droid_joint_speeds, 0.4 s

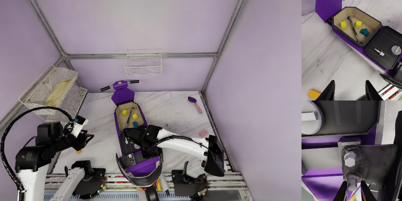R joints 69 82 71 -78 1 52, 81 -81 149, 1 -1 -100, 31 -95 1, 22. L joints 5 35 66 -81 23 25, 136 246 273, 64 -35 -69, -48 -88 -1, 41. Camera -142 -89 869, 65 2 -76, 2 -100 -1

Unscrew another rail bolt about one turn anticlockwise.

[0.00, 0.00, 0.00, 0.00, -0.01, 0.60, 1.00, 0.00, 0.00, 0.00, 0.00, 0.00, 0.00, 0.54]
